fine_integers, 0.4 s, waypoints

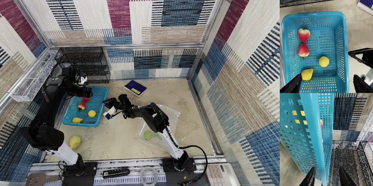R 405 181 118, 31 94 -16, 5 15 99, 40. L 396 283 252, 40 -7 -91, -18 -98 0, 87. Camera -110 -75 883, 62 -1 -79, -4 -100 -2
40476,18068,11765,3552,22241,18866,3983,39627,28343,25207,30235,-2701,6470,8703

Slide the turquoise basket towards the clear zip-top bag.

40617,19665,10645,3752,22546,18604,4010,39645,28337,25136,30237,-2667,6370,8772
